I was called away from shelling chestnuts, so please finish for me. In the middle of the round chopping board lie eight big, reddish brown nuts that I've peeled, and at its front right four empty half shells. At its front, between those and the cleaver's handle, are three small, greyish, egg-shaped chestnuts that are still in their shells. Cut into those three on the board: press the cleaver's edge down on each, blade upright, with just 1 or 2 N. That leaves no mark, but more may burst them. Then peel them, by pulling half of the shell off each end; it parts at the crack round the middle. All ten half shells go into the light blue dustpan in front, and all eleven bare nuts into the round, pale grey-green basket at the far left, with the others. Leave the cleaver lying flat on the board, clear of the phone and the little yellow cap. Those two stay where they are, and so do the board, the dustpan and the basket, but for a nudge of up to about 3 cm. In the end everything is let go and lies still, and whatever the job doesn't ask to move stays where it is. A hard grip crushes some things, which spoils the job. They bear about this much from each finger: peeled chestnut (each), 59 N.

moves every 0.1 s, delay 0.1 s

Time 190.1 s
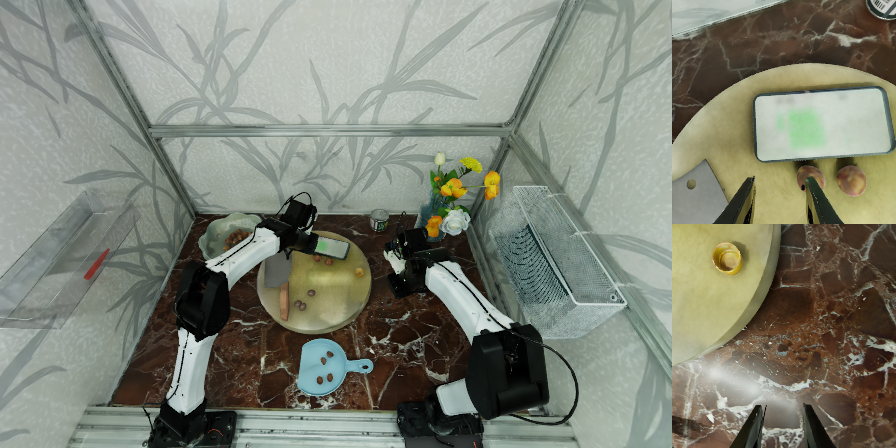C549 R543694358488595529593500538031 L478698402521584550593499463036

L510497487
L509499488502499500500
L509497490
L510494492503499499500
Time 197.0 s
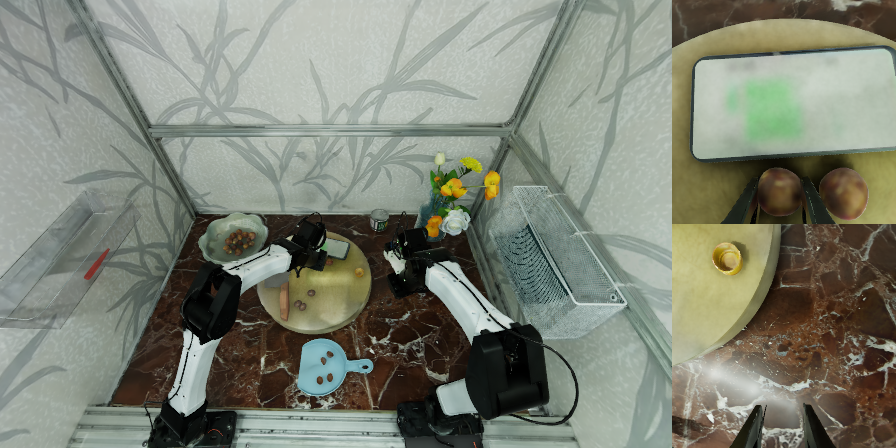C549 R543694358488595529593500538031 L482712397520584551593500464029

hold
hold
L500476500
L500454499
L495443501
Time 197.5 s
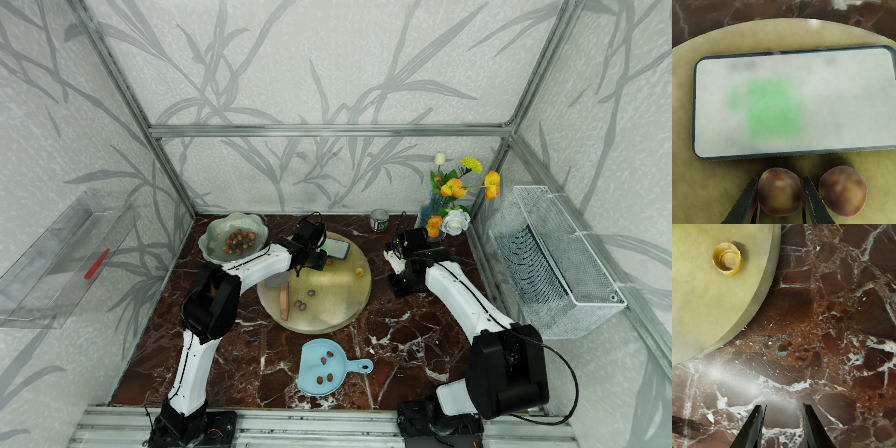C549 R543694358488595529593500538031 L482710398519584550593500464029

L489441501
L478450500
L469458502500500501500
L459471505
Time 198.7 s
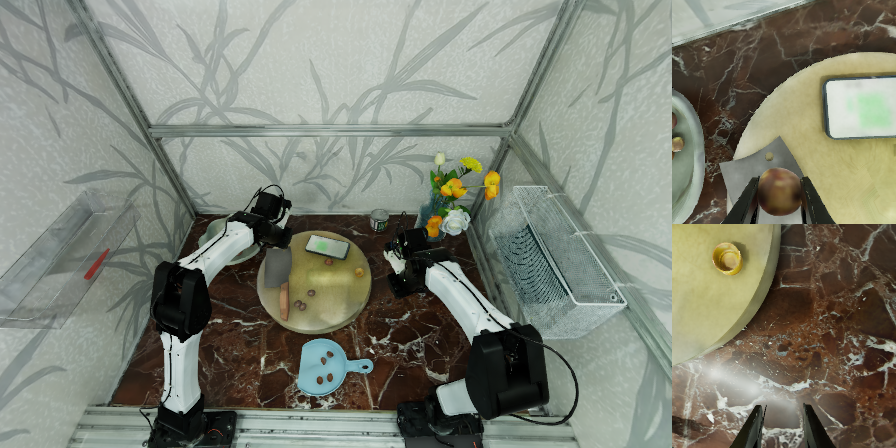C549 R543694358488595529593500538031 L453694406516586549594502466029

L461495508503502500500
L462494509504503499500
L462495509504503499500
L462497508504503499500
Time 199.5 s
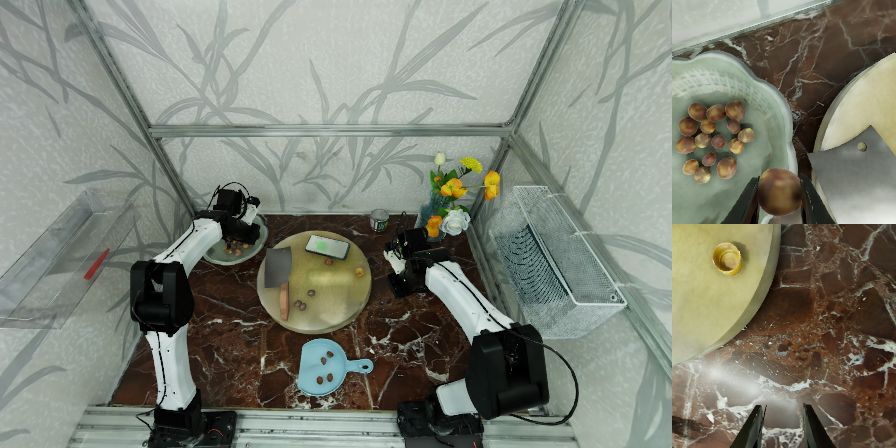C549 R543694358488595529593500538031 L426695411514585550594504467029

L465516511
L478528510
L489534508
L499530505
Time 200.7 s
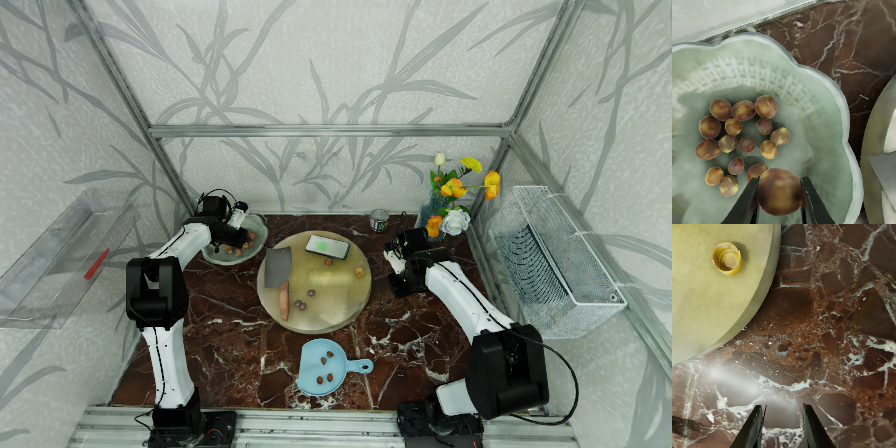C549 R543694358488595529593500538031 L415705414515584551593504465029

L500523499490500500500
L500513499492500500500
L500505499494500500500
L500501498495500500500
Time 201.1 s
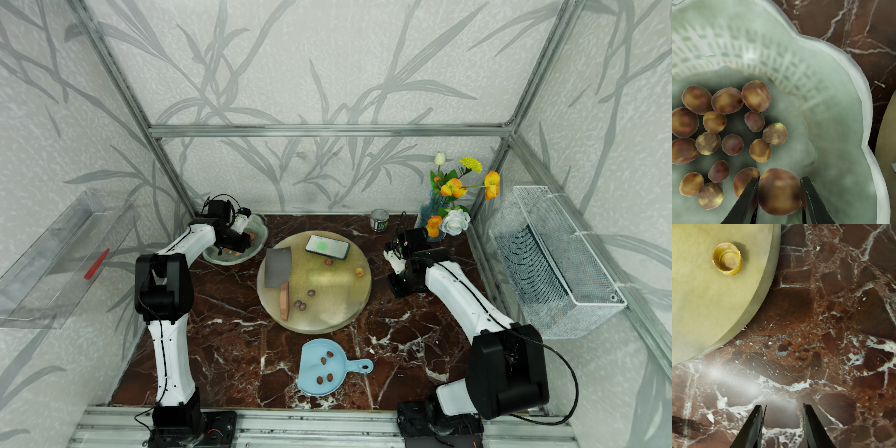C549 R543694358488595529593500538031 L415712414516589544593501464029

L500503500495500501500
L500507498494500501500
L500509497493500501500
L500508496493500501500
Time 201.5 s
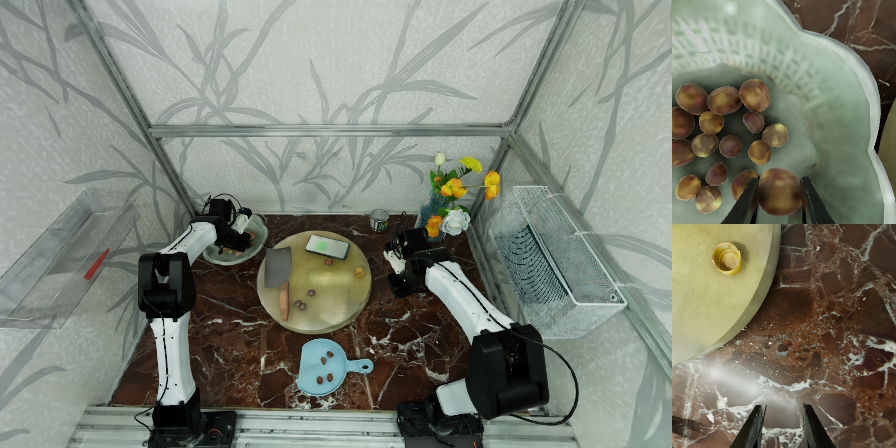C549 R543694358488595529593500538031 L415715414515590540593500464029

L500504497494500501500
L500501497496500501500
L500498497
L500498498498500501514
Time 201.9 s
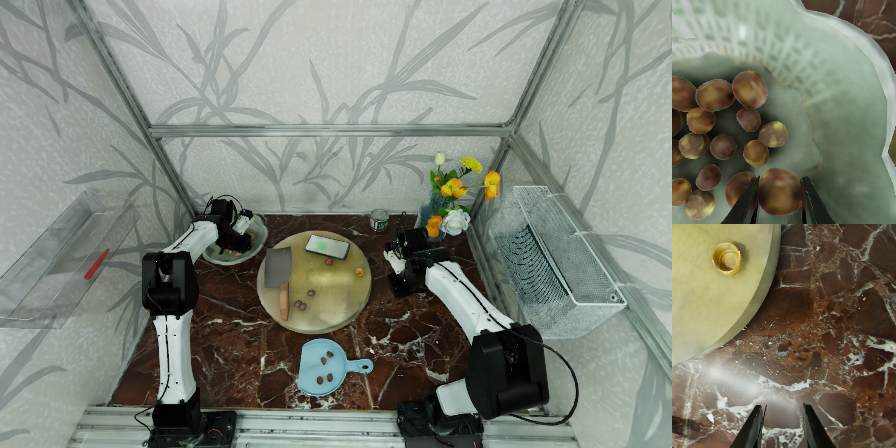C549 R543694358488595529593500538031 L415716414515592537593499464029

L500497498498500501511
L500497499498500501507
L500498499
hold
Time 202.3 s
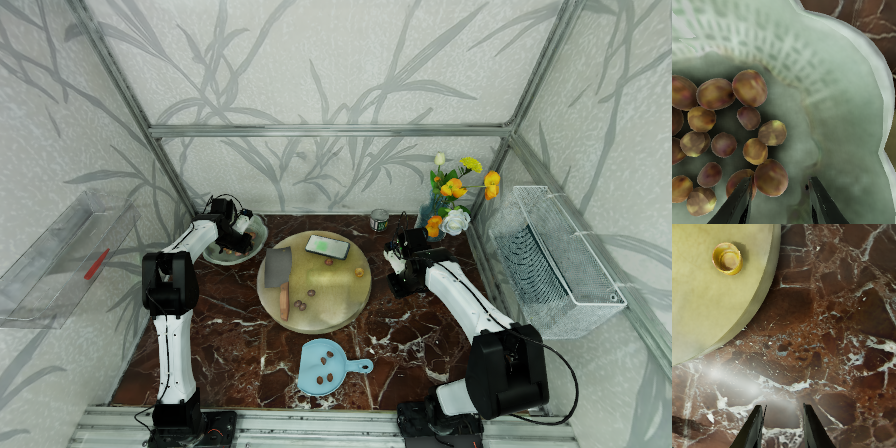C549 R543694358488595529593500538031 L415715414515592537593499464040

L499502498
L499502499
hold
hold
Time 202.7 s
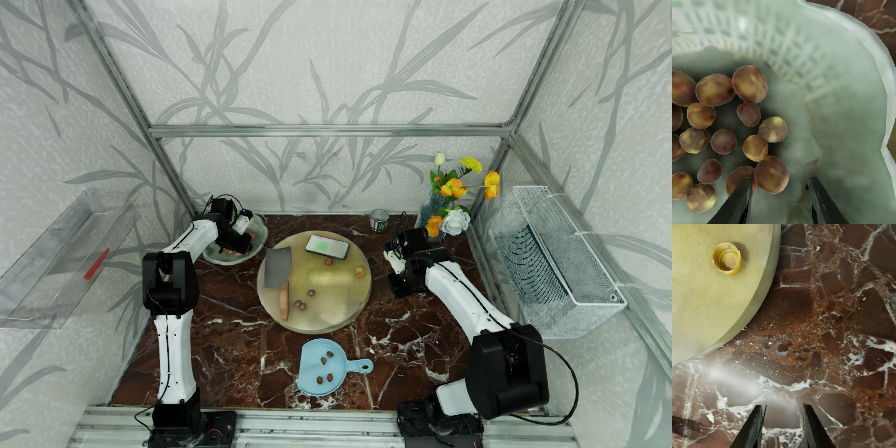C549 R543694358488595529593500538031 L415716413515593535594498465040

L500498501
L500498501
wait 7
L500476500
L500454499
L506443498502501499500
L512444494502502499500
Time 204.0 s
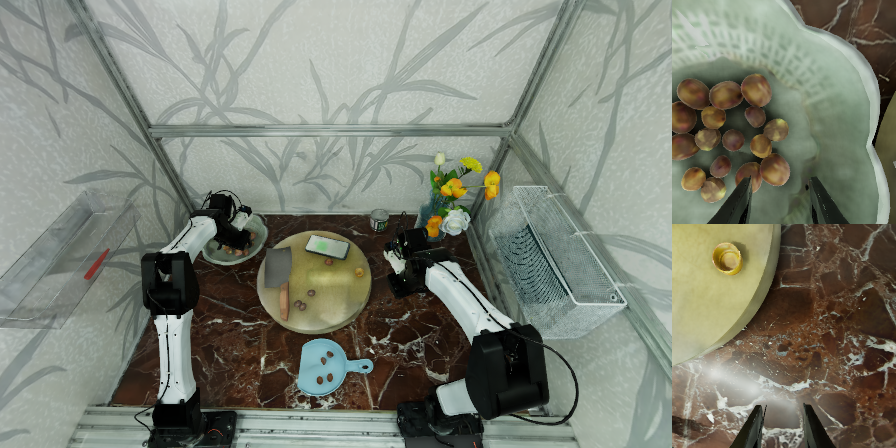C549 R543694358488595529593500538031 L415709415514592537594499465040

L523457485500503498500
L534462482500504498500
L544467481502505497500
L547470483503504497500
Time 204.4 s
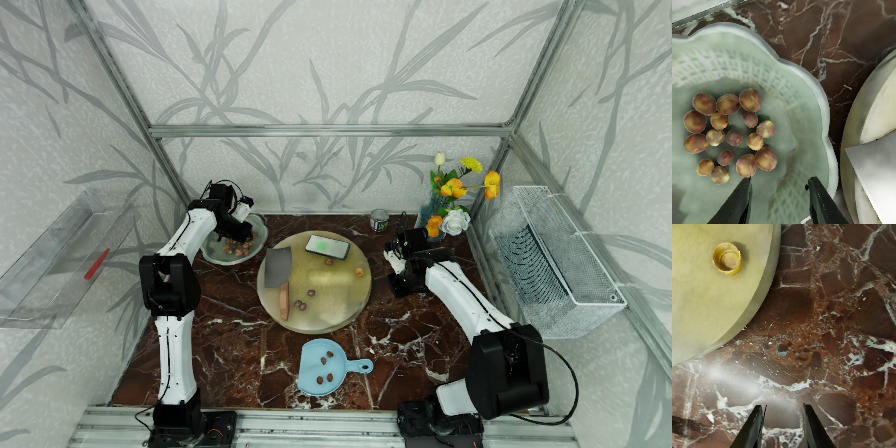C549 R543694358488595529593500538031 L421700414516592536592499461040

L546477483504503497500
L543484484504501497500
L541490485504501497500
L541489488505500497500
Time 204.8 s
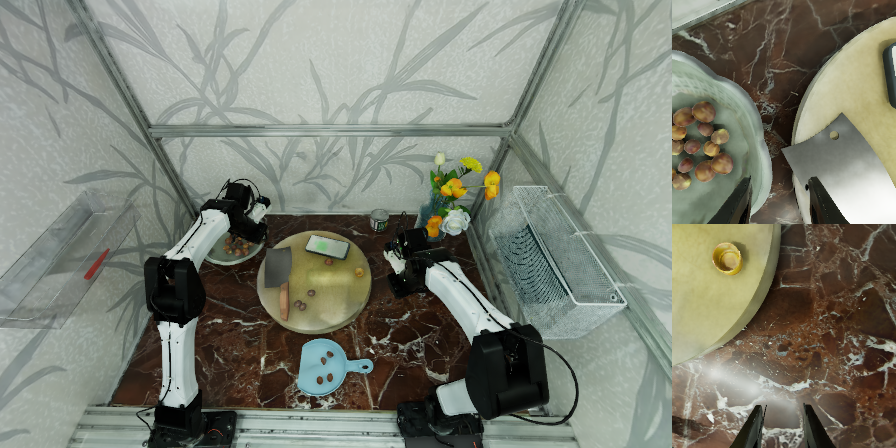C549 R543694358488595529593500538031 L438697408520591536589498455040

L542486490506500497500
L542484491507500497500
L542483491507501497500
L541484490507501497500
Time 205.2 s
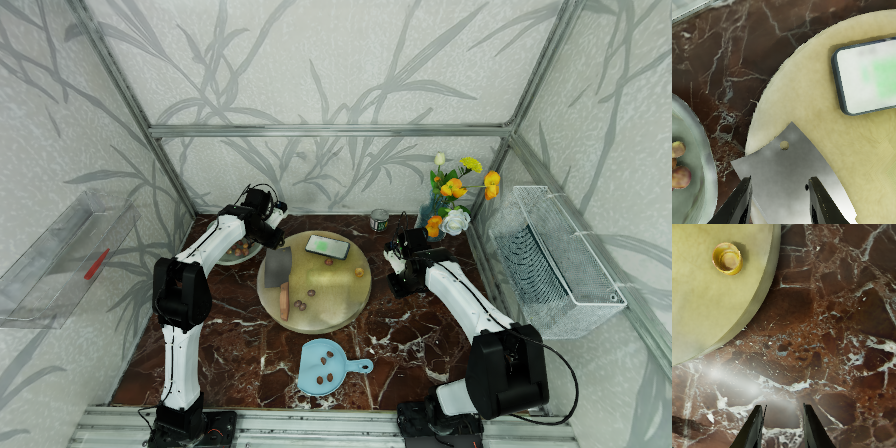C549 R543694358488595529593500538031 L452697404523590537587498451040

L541485490506500496500
L541486489506500496500
L541485490506500496500
L541485489506500497500
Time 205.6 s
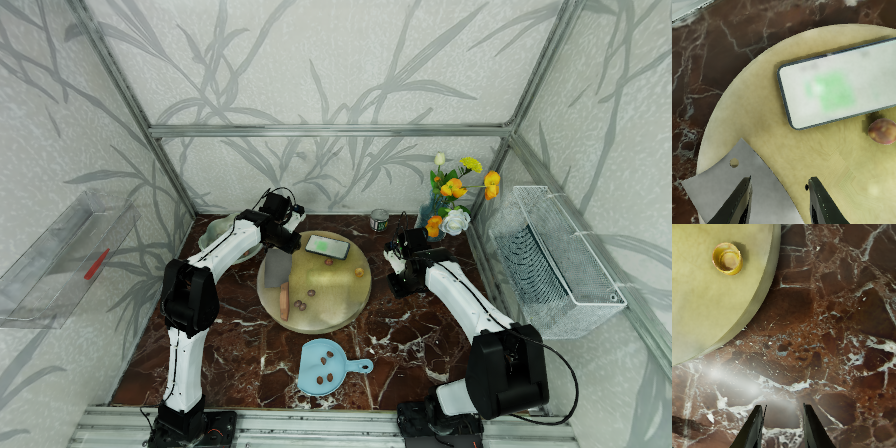C549 R543694358488595529593500538031 L466697401526589539585498447040

L541486490506500497500
L541487490506500496500
L540490492506500496500
L537493494506500496500
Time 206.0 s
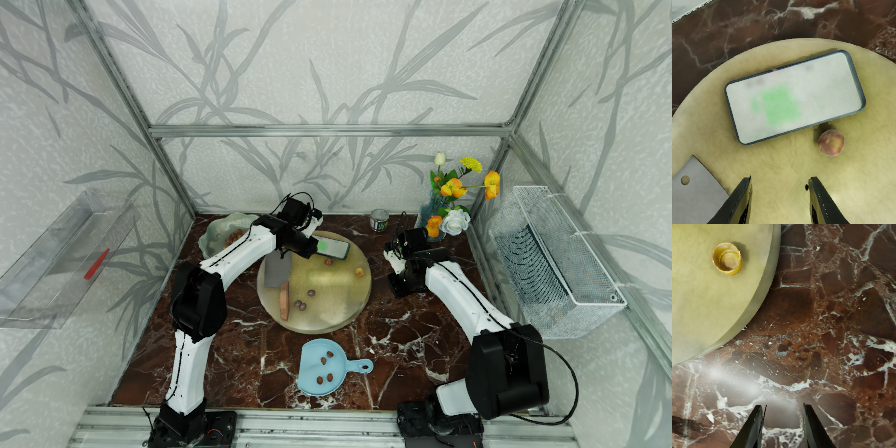C549 R543694358488595529593500538031 L480696396529587540582499443040

L527495497505499497500
L522501500504499497500
L516507502503498498500
L515511502503498498500
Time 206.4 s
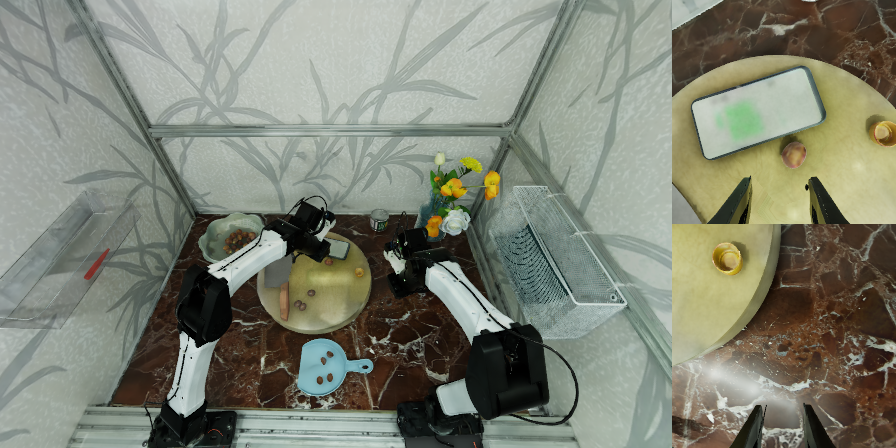C549 R543694358488595529593500538031 L488695394532584543581499442040

L514515501
L512515499501499499500
L507517499
L502519499
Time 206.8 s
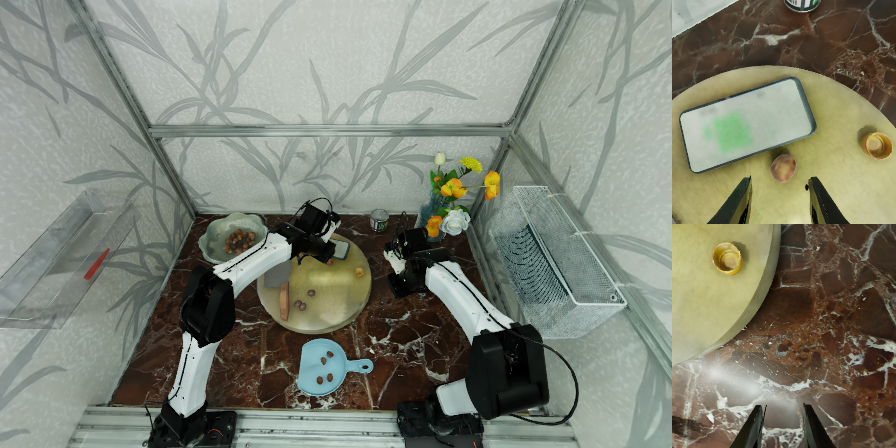C549 R543694358488595529593500538031 L492696394533583545581500441040

L500520500
L500521500
L500519500
L500516500
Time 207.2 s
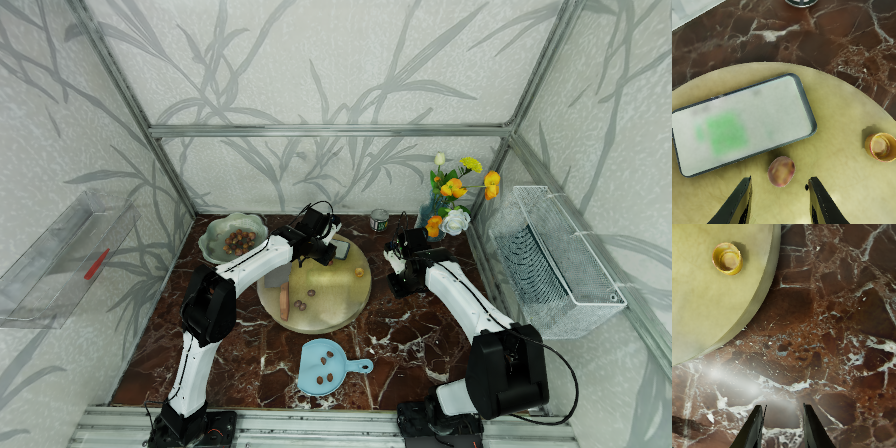C549 R543694358488595529593500538031 L492699394533583545581500441040

L500513500
L500511500
L500511499
L499511499
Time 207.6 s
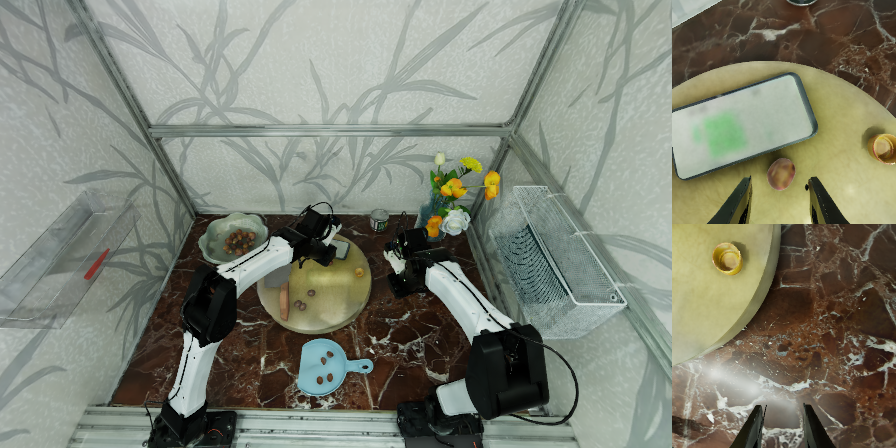C549 R543694358488595529593500538031 L492700394533583545581500441040

L499510499
L500507499
L501502500
hold
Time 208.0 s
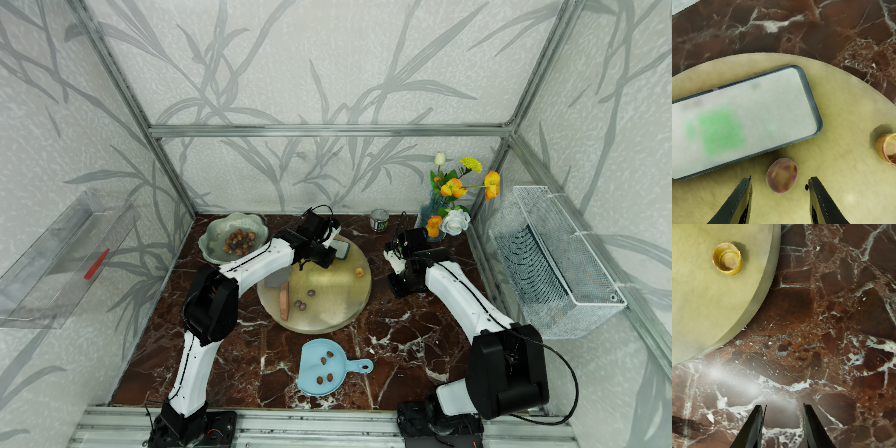C549 R543694358488595529593500538031 L492702394532583545582500443040

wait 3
L501505500
L501511500
L500511500
L500514500
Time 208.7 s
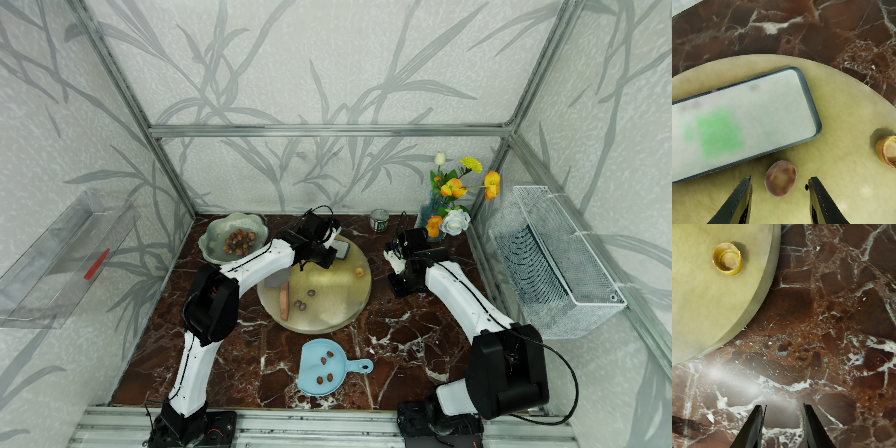C549 R543694358488595529593500538031 L492704394532583545582500443040

L500513501
L500512501
L500509501
L500508501
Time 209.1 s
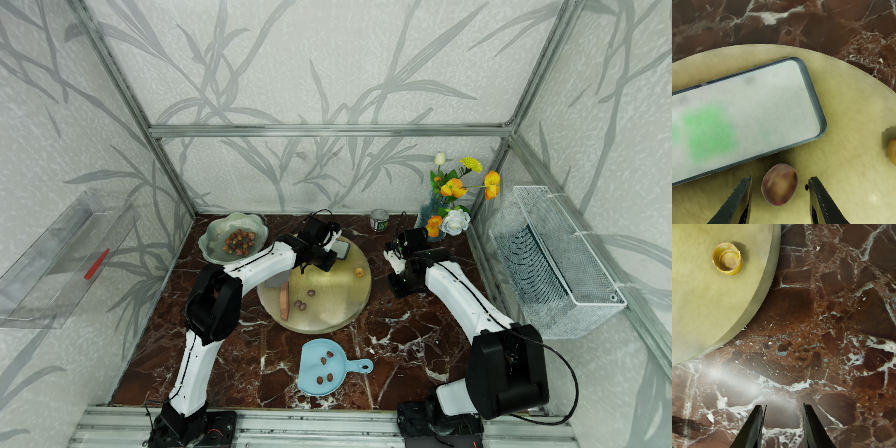C549 R543694358488595529593500538031 L492707394532583545582500443040

L500508501
L500510500
L499511500
L500509500
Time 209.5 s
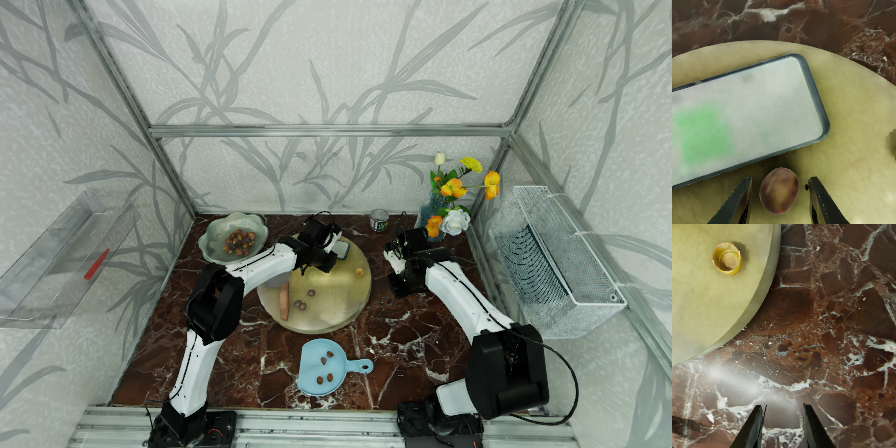C549 R543694358488595529593500538031 L492709394532583545582499443040

L500505500
L500503500
hold
L499502499
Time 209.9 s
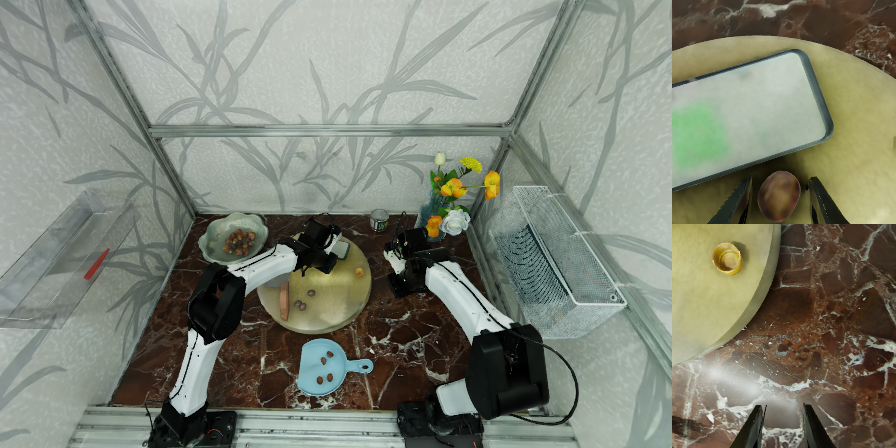C549 R543694358488595529593500538031 L492710395532583545582500443040

L499502499
L499502499499500500495
L500500500500500500495
L500500500500500500492
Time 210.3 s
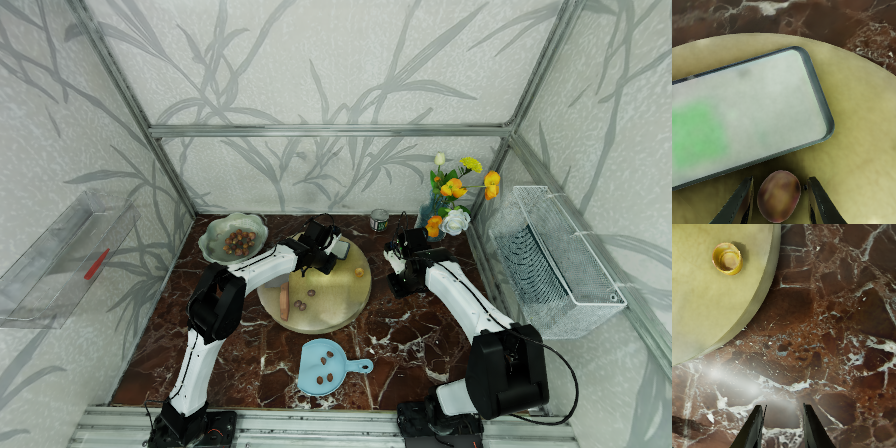C549 R543694358488595529593500538030 L492711394532583545582500443036

L500500500500500500492
L500500500500500500492
L500500500500500500492
L500500500500500500492
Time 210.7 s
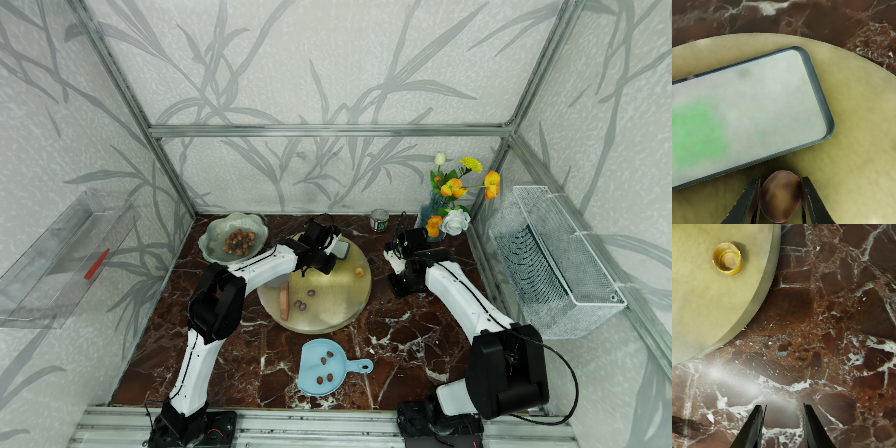C549 R543694358488595529593500538030 L492711394532583545582500443028

L500500500500500500495
L500500500500500500495
L500500500500500500506
hold
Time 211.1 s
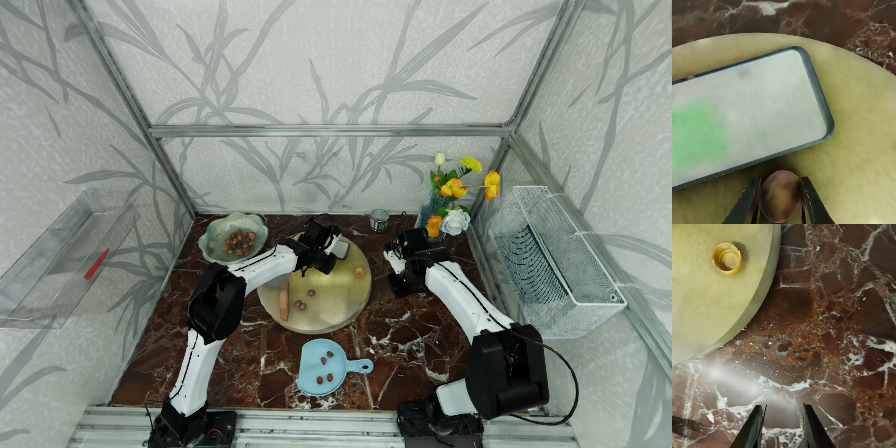C549 R543694358488595529593500538030 L492711394532583545582500443028

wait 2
L499477499
L498455498
L493442500500499500500
L489432503501498500500
L476437503501496500500
L466443502500496501500
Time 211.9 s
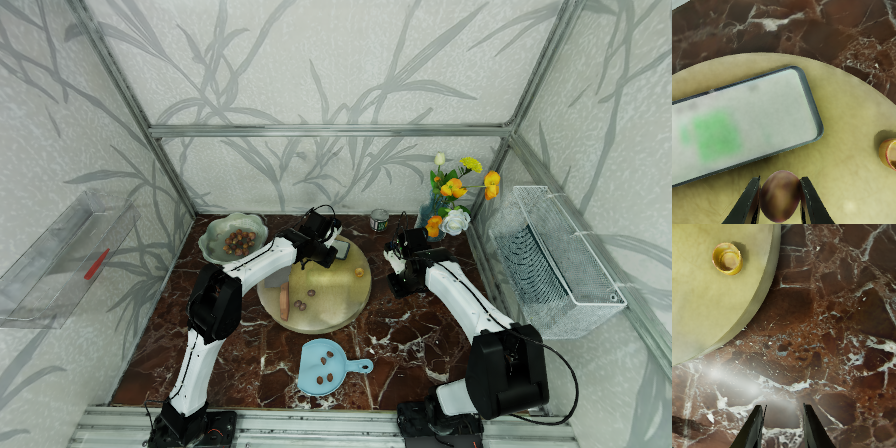C549 R543694358488595529593500538030 L492702395531584544582500443028

L452455504500495501500
L446463508501495500500
L446471507501496500500
L449479504501497500500
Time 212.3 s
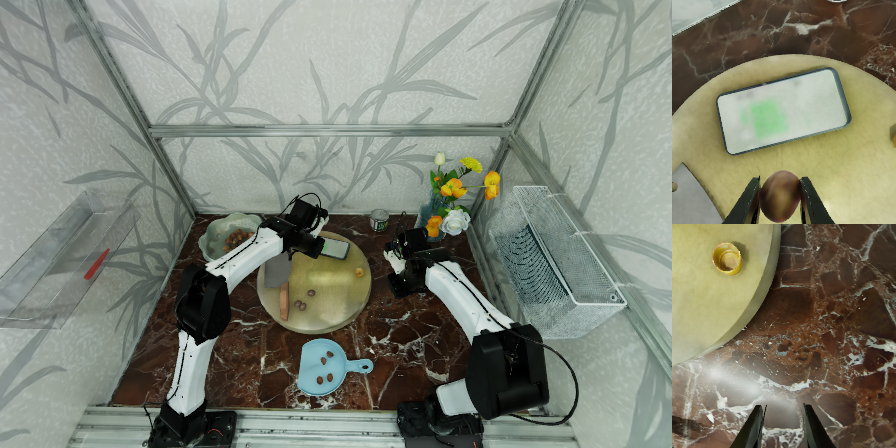C549 R543694358488595529593500538030 L477694398526586545586501450028

L453484502500498500500
L454486502501498500500
L454483504502499500500
L454480505503499499500
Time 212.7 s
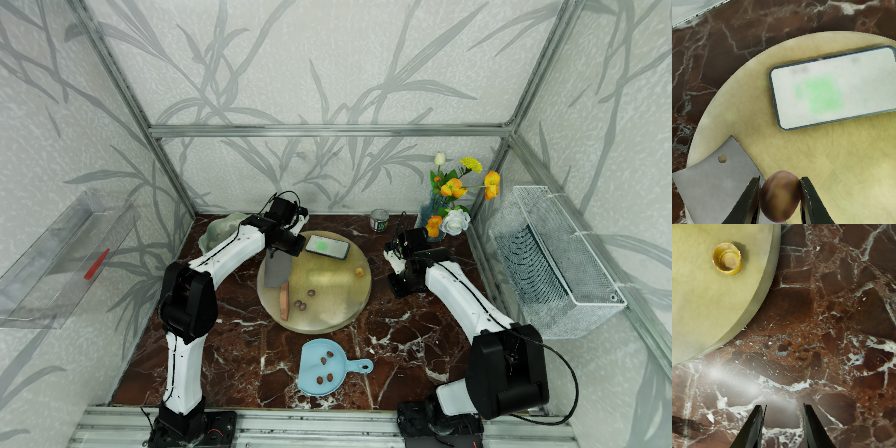C549 R543694358488595529593500538030 L462697399521588542589501454028

L455478507504499499500
L455479507504499499500
L456480507504499499500
L456481507504499499500
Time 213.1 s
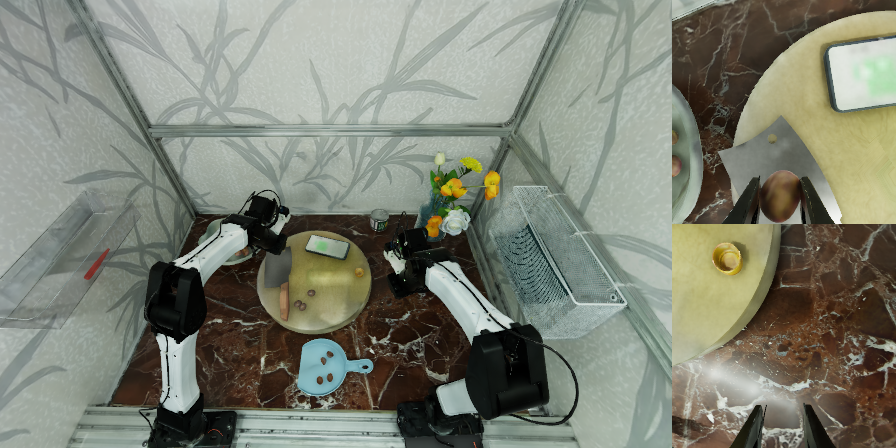C549 R543694358488595529593500538030 L449698401518589542591501458028

L456481507504499499500
L456480507504499499500
L456480507505499500500
L456482506504499500500
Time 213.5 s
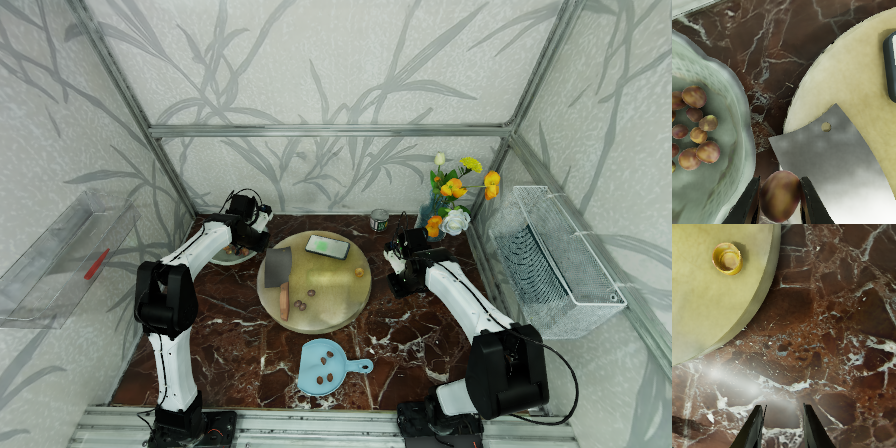C549 R543694358488595529593500538030 L435699404516589542593502462028

L456483506504499500500
L457485506503499500500
L457487506503499500500
L457489507502499500500
